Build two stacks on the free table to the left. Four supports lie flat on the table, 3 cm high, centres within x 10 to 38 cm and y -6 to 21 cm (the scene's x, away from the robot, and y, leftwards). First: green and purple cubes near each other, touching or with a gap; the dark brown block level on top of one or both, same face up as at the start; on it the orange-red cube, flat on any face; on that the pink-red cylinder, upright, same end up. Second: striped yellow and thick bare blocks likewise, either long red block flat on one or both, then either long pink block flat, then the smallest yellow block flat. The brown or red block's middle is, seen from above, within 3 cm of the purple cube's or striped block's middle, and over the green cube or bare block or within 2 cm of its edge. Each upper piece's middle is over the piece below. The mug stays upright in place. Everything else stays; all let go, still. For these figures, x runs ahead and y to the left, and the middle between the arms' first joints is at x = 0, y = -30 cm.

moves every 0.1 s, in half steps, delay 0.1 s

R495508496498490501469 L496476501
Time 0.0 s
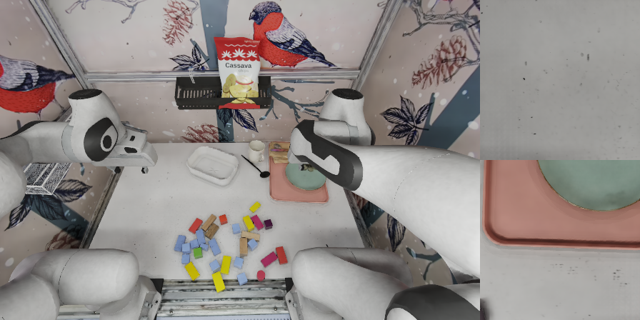C549 R558646364499600500600501497078e557561248 L404645361500600497600500500078e406559247

R488514494498482501469 L491452502
R480526490496470501484 L485424504
R475536486496462501505 L481406502
R478538487494462502500 L479412498
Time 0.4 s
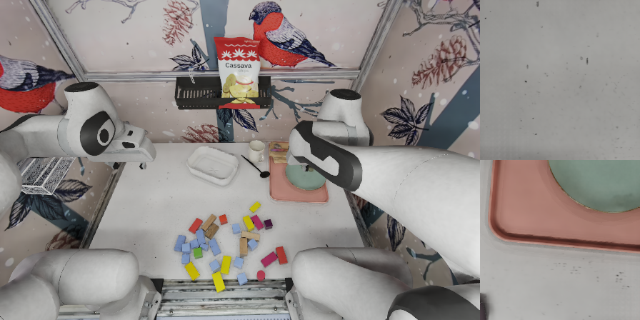C549 R556647363499600499600501507048e558561248 L404638362500600497600500501078e406559246

R478542487494460502500 L476410498
R479544488493458500500 L475410496
R483542490496462501500 L475422496
R481544492494460499500 L473418498
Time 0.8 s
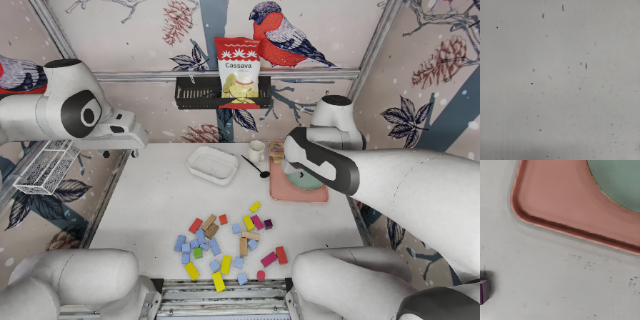C549 R552651361499600497597502526047e560561249 L402624363501600498600499501078e406560244

R481546492494458499500 L473414498
R484542492494462499500 L476422498
R483544490495460496500 L474416499
R483544490495458496500 L473414500
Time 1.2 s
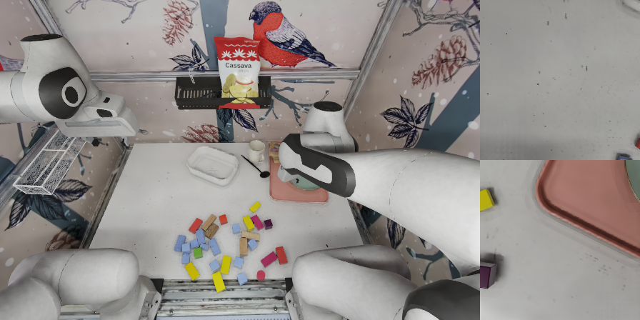C549 R548656359500600494590503543047e562560251 L399612363501600498600499501078e406560244

R486542491495462496500 L473424500
R484544489495460496500 L472420503
R484546489495458496500 L472416506495502504500
R486542491496460498500 L473426508495502504500
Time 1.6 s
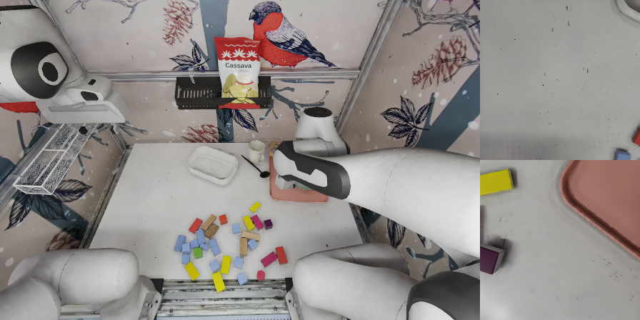C549 R545660358502600492580503559047e563559254 L397600362501600500600499501078e406560244

R483544490495458496500 L471420512492502503500
R483544490495458496500 L470418517492502503500
R486542491495462496500 L472428519492502503500
R482546489495456496500 L472430523492502503500
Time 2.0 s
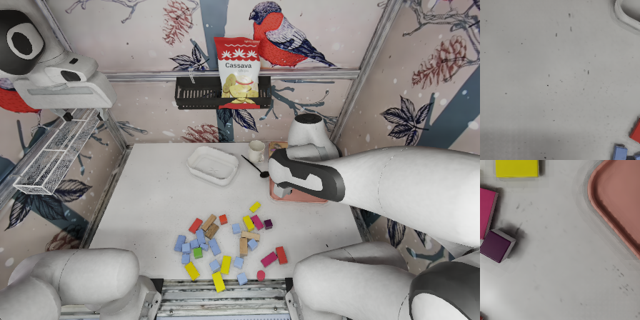C549 R542664356505600491568503573047e564558257 L395587362501600501600499501078e406560245

R479550488494450495500 L474434522491504504500
R475554486494444495500 L477454520491504504500
R472558483494442495500 L480474517491502504500
R471560484494442492500 L484492515492502503500
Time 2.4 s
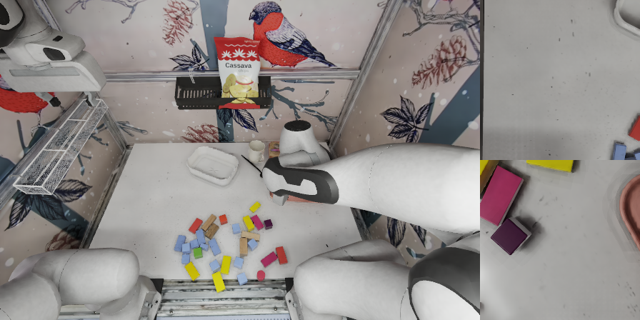C549 R537671354509599491545504589047e564556262 L393578363501600500600499501078e405558249

R471560484494442492500 L487502512492502503500
R471558484496442491500 L487504510492502503500
R470558483496440491500 L487502510492502503500
R470558483496440491500 L489502508494502502500
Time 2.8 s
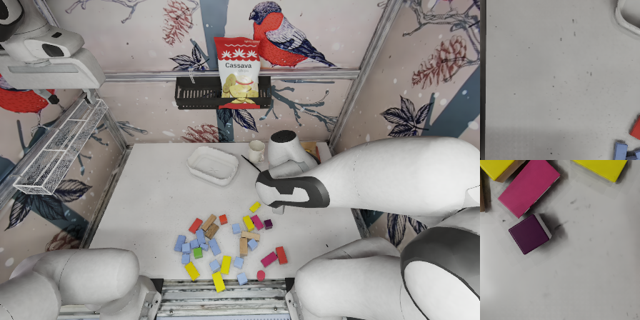C549 R533677352514599492522505597047e563555268 L393579363500600499600500501078e405557251

R472556483497444492500 L492500509
R480544487496458495500 L496500505
R484540489496464495500
R486534491498466494500
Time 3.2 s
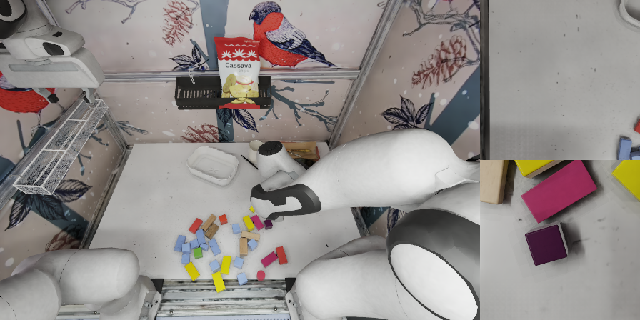C549 R529682350518598495500505600047e560554273 L392579365500600497600500500078e405557253

R488532491498468494500 L501498494
R488530491499472496500 L501498494
R491526492498478497500 L501500494
R492526493498478497500 L502500496
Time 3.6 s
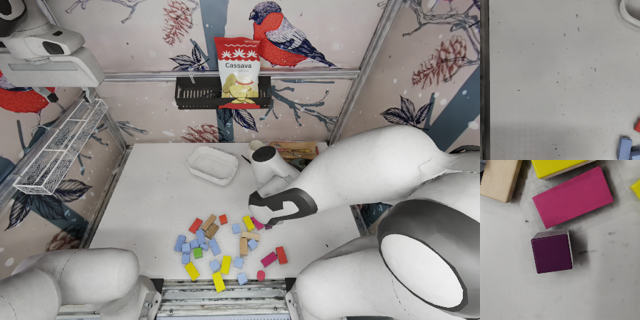C549 R527685349521598497488506599047e559554276 L392579365500600497600500500078e405557253

R494526492498478497500 L502500496
R491528492498476497500 L502500496
R494524492499482498500 L502500496
R497520492499486498500 L502500496
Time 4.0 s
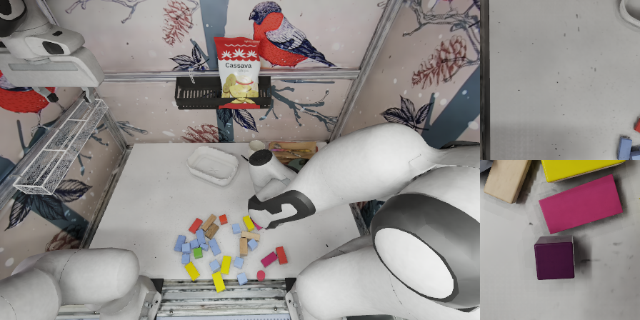C549 R525687349522597499479506598047e557554278 L392579365500600497600500500078e405557253

R501516494499490498500 L502500496
R502512496499492498500 L502500496
R502512496499494498500 L502500496
R502512496 L502500496
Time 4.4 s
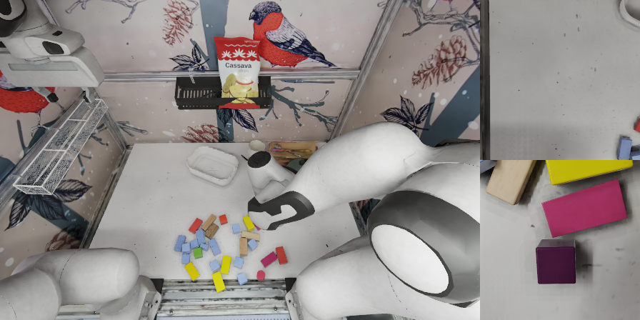C549 R525687348523597499478506597047e557554279 L392579365500600497600500500078e405557253

R502512496 L502502496
R500508497 L500504497
R499504498 L502504499
R500500500 L502506499
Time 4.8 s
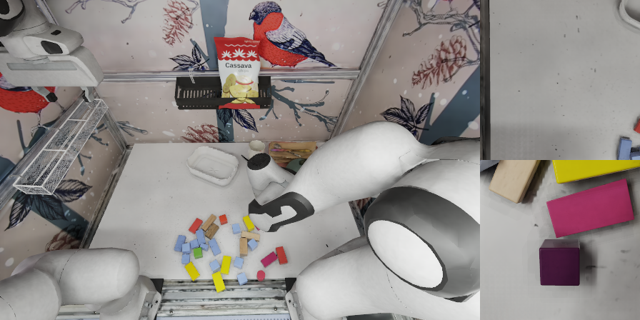C549 R525689348523597499476507597047e556554280 L392578365500600497600500500078e405557253

L502504499
hold
hold
hold
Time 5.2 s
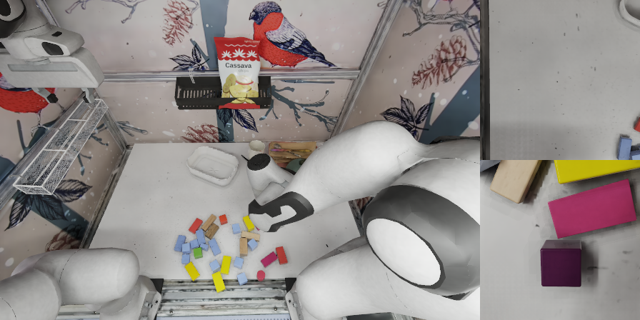C549 R525689348523597499476507597047e556554281 L392579364500600497600500500078e405557252

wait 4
R499524498507498492500
R496548495512498486500
R494578489514500482500
R495602484511502482500
R495606484508504484500
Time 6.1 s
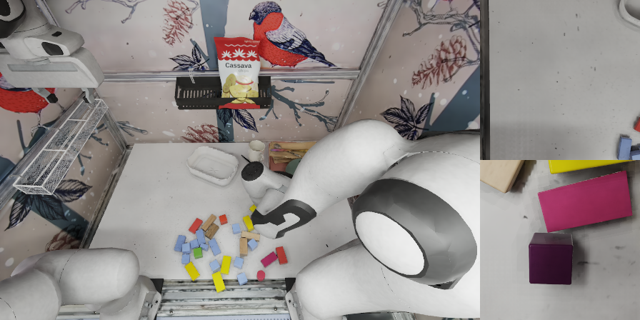C549 R525695347532594509471500596047e552555287 L392579364500600497600500500078e405557252

R494600489503506490500
R493584500499506496500
R493568508499508498500
R496546511498508501500
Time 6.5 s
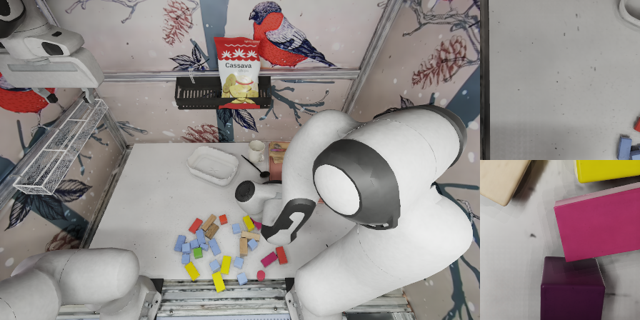C549 R525707345536593511470500595047e546557301 L392579364500600497600500500078e405557252

R497528510498508501500
R500516510501508502500
R502508509501506502500
R505506506501506502500
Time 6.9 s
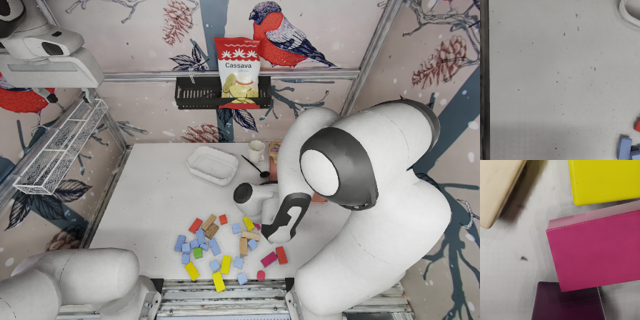C549 R524710345536593510470501595047e544559307 L392579364500600497600500500078e405557252

R505506506501508502500
R504514505501506502500
R502522503
R500522500
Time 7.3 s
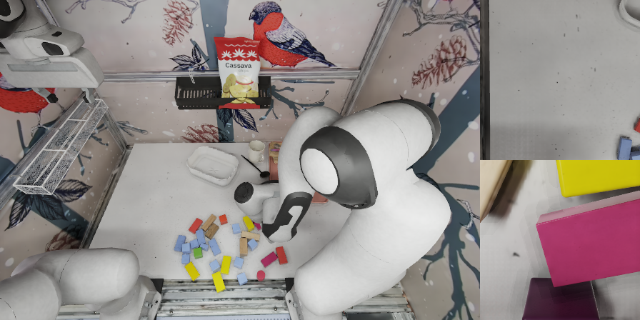C549 R525710346536593511472499596047e544560308 L392579364500600497600500500078e405557252

R499524498
R497524500
R498518501
R498518501
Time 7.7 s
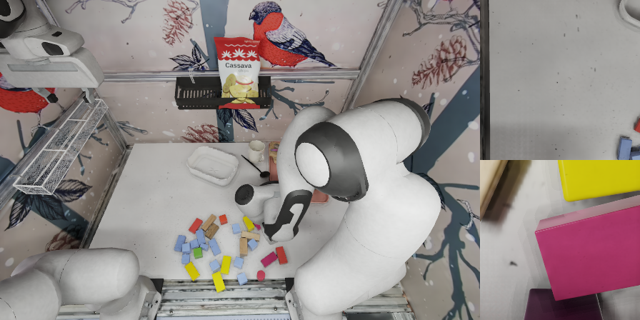C549 R525713346536593510473500596047e543561312 L392579364500600497600500500078e405557252

R497518502
R497516502
R496516501
R497512500
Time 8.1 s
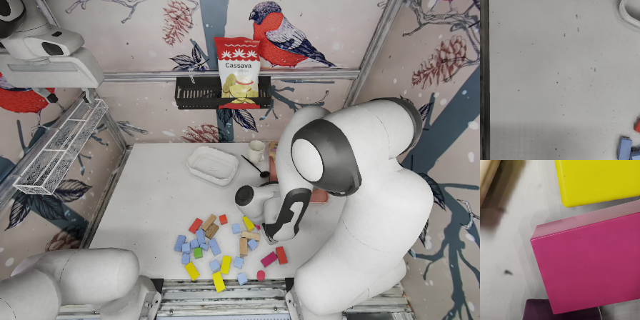C549 R525715346536593510473500596047e542563315 L392579364500600497600500500078e405557252

R497510500
R497506500
R496504501
R496502501
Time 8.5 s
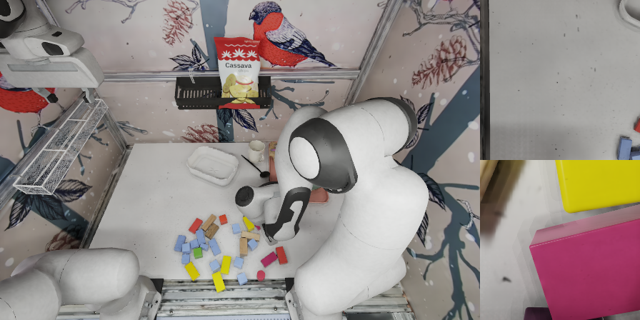C549 R525716346536593510473500596047e542563316 L392579364500600497600500500078e405557252

R496502501
hold
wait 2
R499500498500500500495
R500500500500500500495
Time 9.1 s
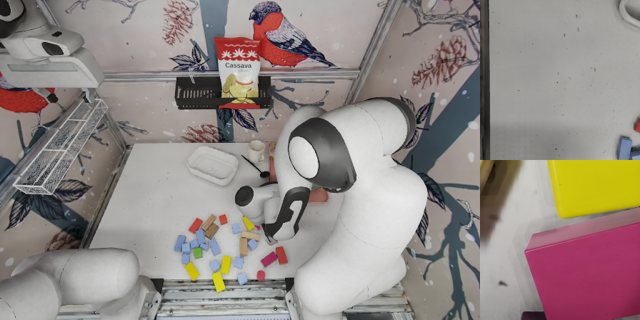C549 R524716346536593510473500596043e542563316 L392579364500600497600500500078e405557252

R500500500500500500491
R500500500500500500491
R500500500500500500495
R500500500500500500491
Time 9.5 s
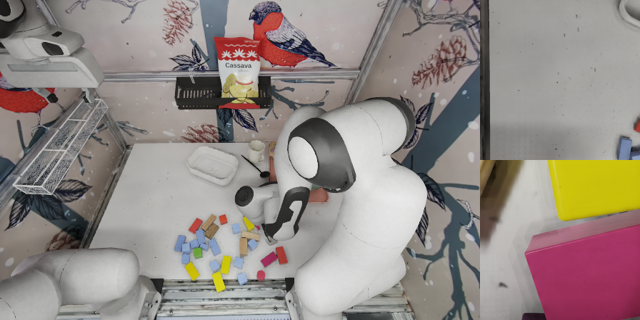C549 R524716346536593510473500596030e542563316 L392579364500600497600500500078e405557252

R500500500500500500491
R500500500500500500491
R500500500500500500495
R500500500500500500495
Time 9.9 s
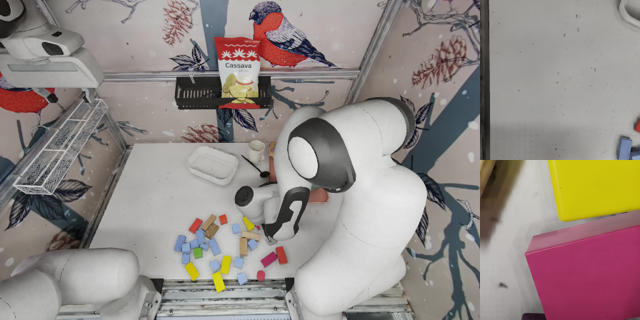C549 R524716346536593510473500596029e542563316 L392579364500600497600500500078e405557252

R500488500500500500495
R500474500500500500506
R500454500
R500432500
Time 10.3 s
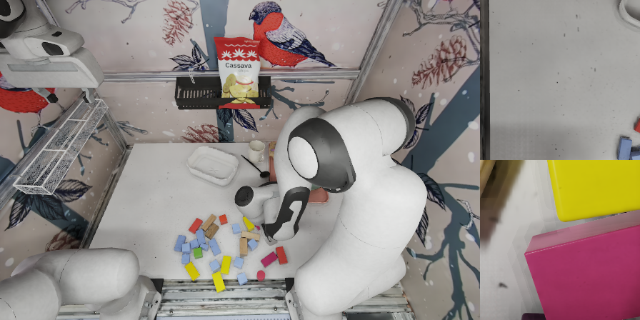C549 R524716346536593509474500597029e542563314 L392579364500600497600500500078e405557252

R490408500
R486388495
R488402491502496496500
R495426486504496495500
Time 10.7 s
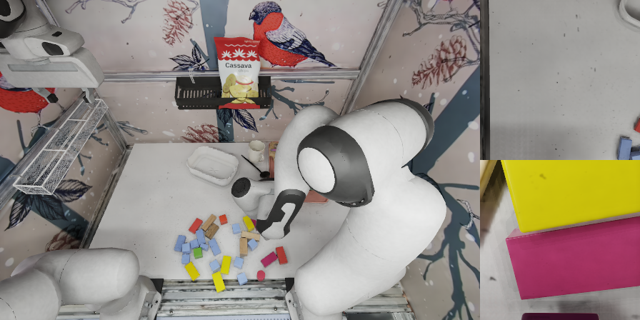C549 R519705349534594510474499597021e544559305 L392579364500600497600500500078e405557252

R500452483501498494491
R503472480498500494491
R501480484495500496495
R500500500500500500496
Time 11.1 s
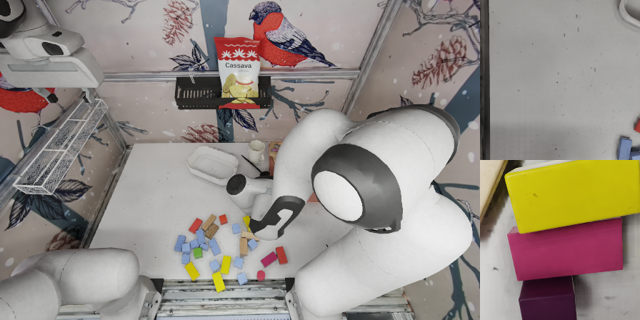C549 R517702348534593512474498596012e545557299 L392579364500600497600500500078e405557252

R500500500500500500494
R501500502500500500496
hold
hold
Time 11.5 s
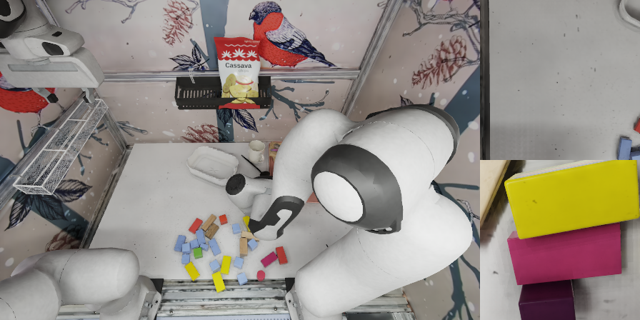C549 R517701348534593512474497596000e545557299 L392579364500600497600500500078e405557252

R503502498
R513494500496500505540
R520486503491500512540
R538474507485500524539
R553460507478500534518
R567446509477500540500
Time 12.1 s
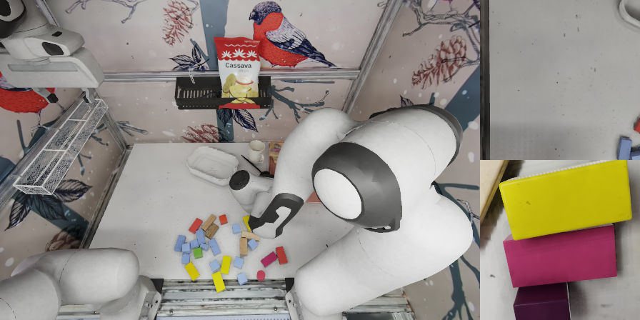C549 R518701350526596505475502597045e547556297 L392579364500600497600500500078e405557252

R572434509481498542500
R561436501487498535500
R544444492490498530500
R520462480493496520500
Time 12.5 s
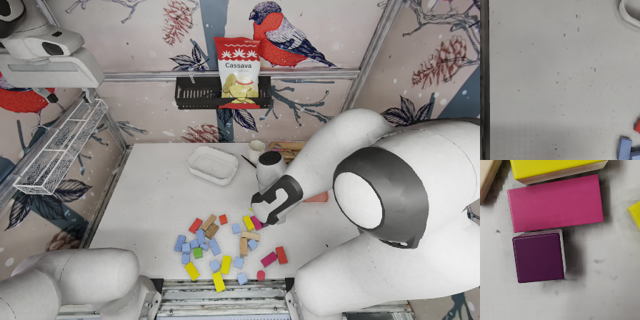C549 R529694355508600496476506597045e553555290 L392579364500600497600500500078e405557252

R505474474495496514500
R497484472494496509500
R495488474495496506500
R498488477495496506500
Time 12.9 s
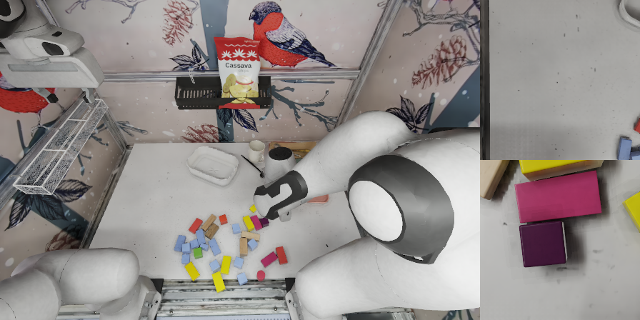C549 R529693355506600495475506597045e556554287 L392579364500600497600500500078e405557252

R499488478495498506500
R501488482498498507500
R500488487
R501490492
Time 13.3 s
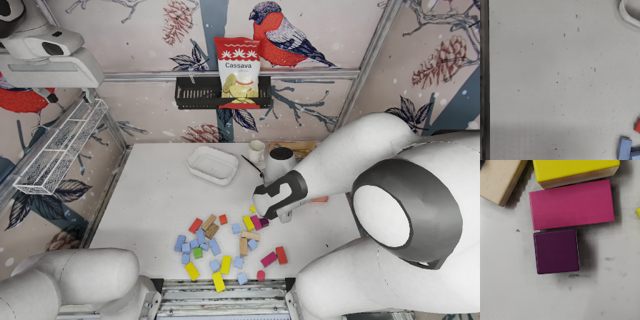C549 R529692352504600493474508596045e557554285 L392579364500600497600500500078e405557252

R499494496
hold
hold
R500506503
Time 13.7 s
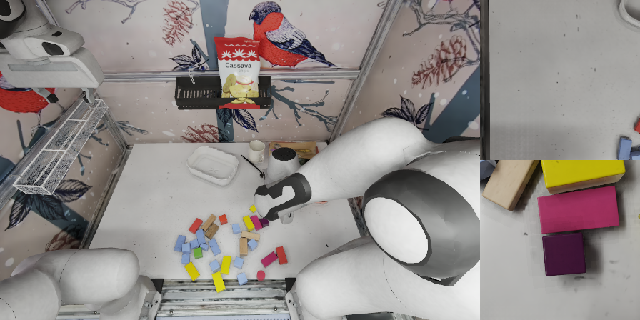C549 R529690351503600494473507596045e558554282 L392579364500600497600500500078e405557252

R501506504
R501506504
R501506504
R501506504
R500506503
R500506503
R488528497503496500500
R474548492507490502500
R465574487508486504500
R460590480508484504500
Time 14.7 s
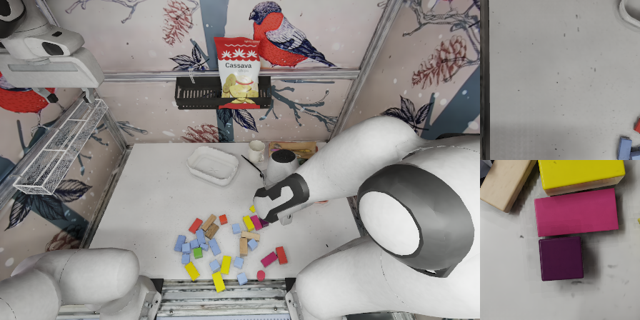C549 R527696351501600497470503595045e554555290 L392579364500600497600500500078e405557252

R463592481507486502500
R472586486504490502500
R480574493501494502500
R484558499
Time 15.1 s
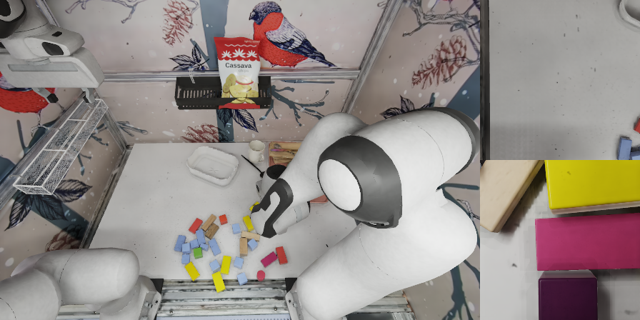C549 R524707348501600499465501594045e547557301 L392579364500600497600500500078e405557252

R485536506
R487518510
R487506510
R489498508
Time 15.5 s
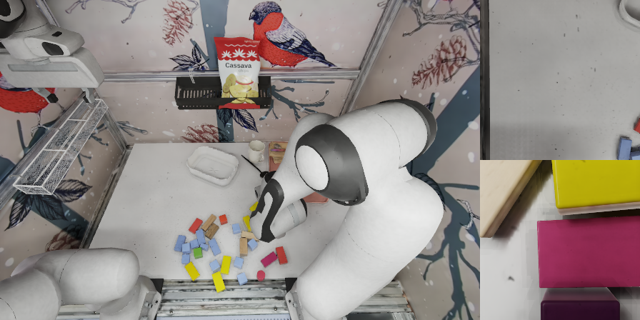C549 R524712348501600498465503594045e543560309 L392579364500600497600500500078e405557252

R489496506
R489496506
R491506504
R495514504
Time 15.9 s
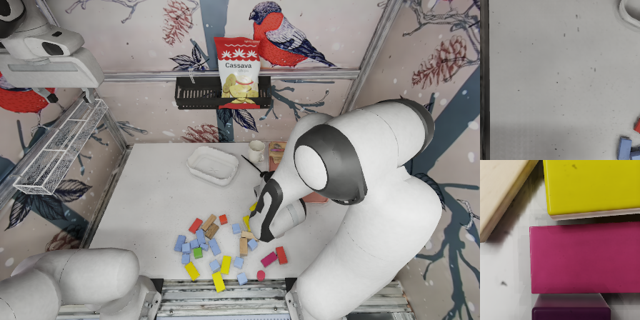C549 R522711348500600499464501593045e543561310 L392579364500600497600500500078e405557252

R500516503
R501520502
R501524502
R501520502
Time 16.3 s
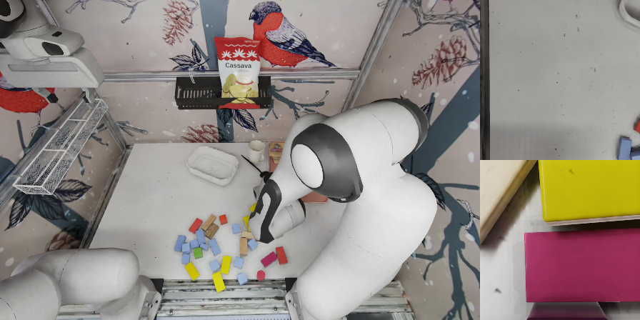C549 R522713348500600499464501593045e542561311 L392579364500600497600500500078e405557252

R501520502
R501520502
R502518503
R501516504
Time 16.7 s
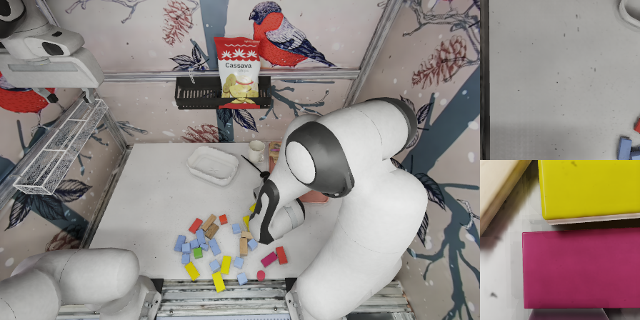C549 R522715348500600499464501593045e540563314 L392579364500600497600500500078e405557252

R501514504
R502512503
R501508502
R501506502
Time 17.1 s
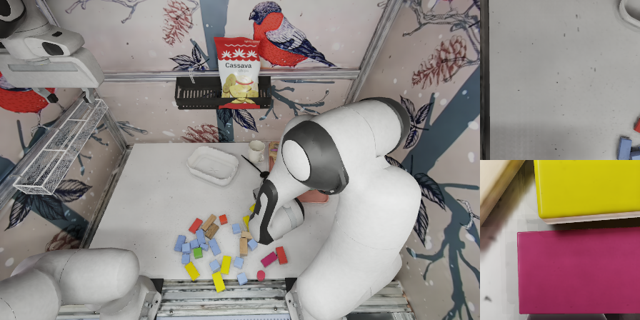C549 R522716348500600499464501593045e539564316 L392579364500600497600500500078e405557252

R501504502
R501504502
R501504502
R501504502
hold
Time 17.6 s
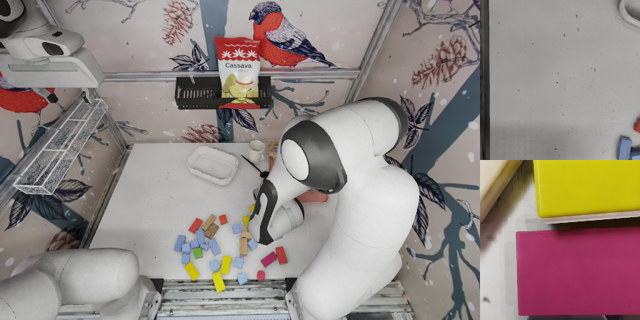C549 R522717348500600499464501593045e539564316 L392579364500600497600500500078e405557252

hold
hold
hold
R500498500500500500495
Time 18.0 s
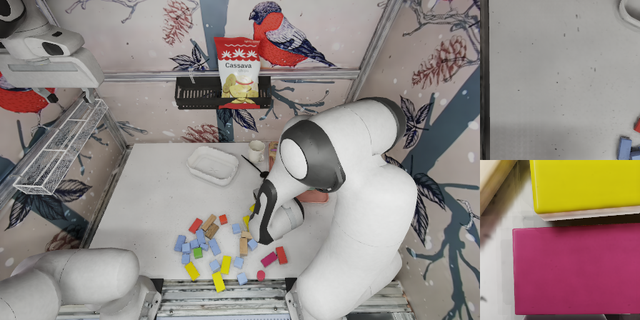C549 R522717348500600499465501593045e539565317 L392579364500600497600500500078e405557252

R500498500500500500495
R500498500500500500495
R500498500500500500491
R500498500500500500491
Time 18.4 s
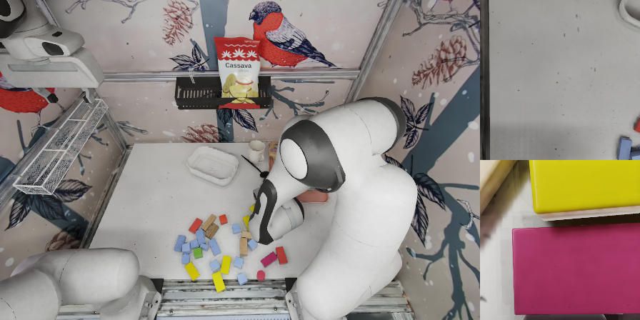C549 R522717348500600499465501593033e539565317 L392579364500600497600500500078e405557252

R500498500500500500491
R500498500500500500491
R500498500500500500495
R500498500500500500495
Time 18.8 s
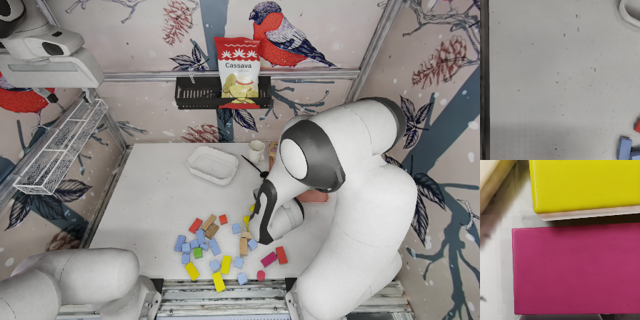C549 R522717348500600499465501593028e539564317 L392579364500600497600500500078e405557252

R500486500500500500495
R500474500500500500506
R500452500
R500432497
R489410496
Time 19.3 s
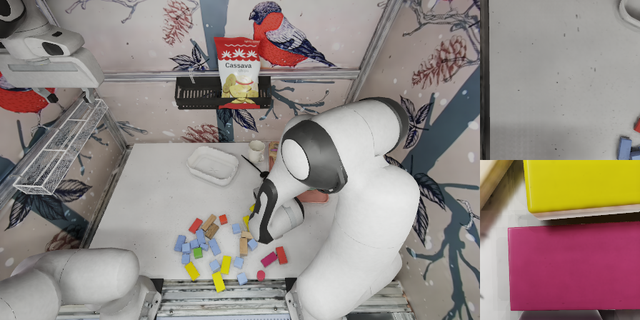C549 R522715349500600499465501594029e541563313 L392579364500600497600500500078e405557252

R478394494
R474410489
R478432484
R483458480
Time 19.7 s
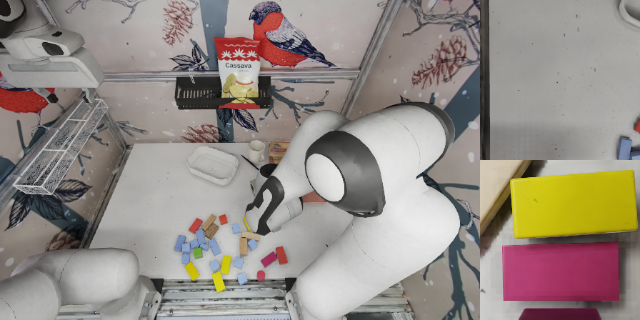C549 R518703352500600500463500593029e546558302 L392579364500600497600500500078e405557252

R486478478
R484486479
R483488480
R487488482
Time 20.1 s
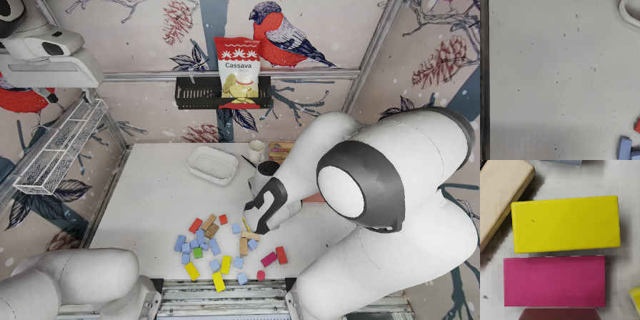C549 R517701351500600500463500593029e548556298 L392579364500600497600500500078e405557252

R488488484
R490488487
R490488487
R490488487
R490488487
